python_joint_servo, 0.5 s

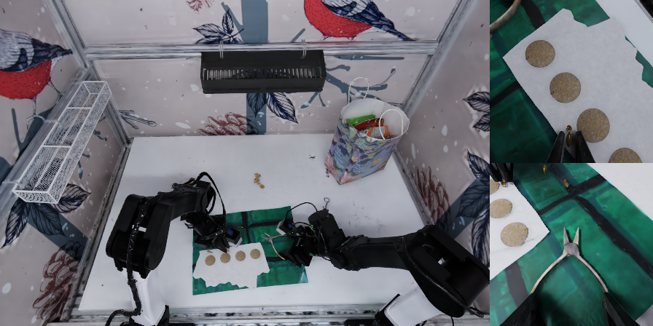R joints 34 90 26 16 -19 -20, 249 -69 17, 33 63 -70, 88 -48 -1, 64. L joints -16 109 62 -52 35 105, 245 129 20, -29 -49 -82, -87 50 1, 12. Camera -123 64 886, 64 0 -77, -2 -100 -1
right.servo_j([0.591, 1.568, 0.460, 0.275, -0.329, -0.349])
right.gripper.move(0.064)
left.servo_j([-0.281, 1.895, 1.087, -0.909, 0.618, 1.836])
left.gripper.move(0.012)

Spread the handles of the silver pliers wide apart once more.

right.gripper.move(0.065)
left.servo_j([-0.266, 1.847, 1.193, -1.060, 0.619, 1.834])
left.gripper.move(0.013)
